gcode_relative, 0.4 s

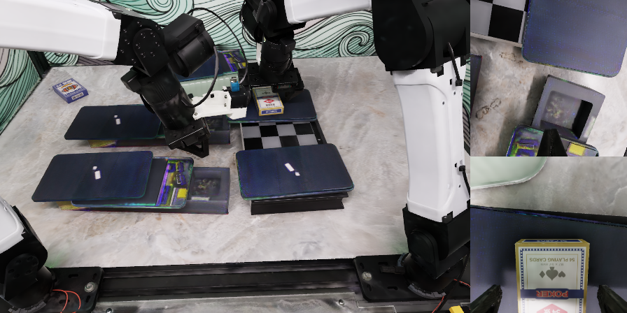R 415 -99 73, 30 3 -95, 10 -100 0, 90. L 209 43 105, 7 -31 -95, -97 -25 1, 0. Camera -218 -13 508, 71 -1 -70, -3 -100 -2

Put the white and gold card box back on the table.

T1 G91 G1 X-0.4 Y0.2 Z-0.8 A-0.1 B0.0 C0.2 S90.3
